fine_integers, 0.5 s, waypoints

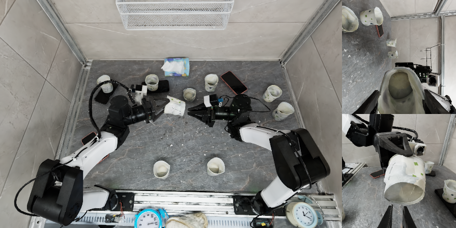R 335 -24 186, 4 100 -1, 100 -4 -3, 11. L 352 80 206, 43 -89 -17, 1 -18 98, 58. Camera 23 36 842, 42 3 -91, 2 -100 -2
33488,-2442,18605,-12582,-11734,-12080,1118,35221,7994,20596,17257,3284,3800,5751

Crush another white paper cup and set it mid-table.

34012,-614,19330,-12651,-11697,-12398,1083,35020,5880,19988,17252,3264,3790,5164
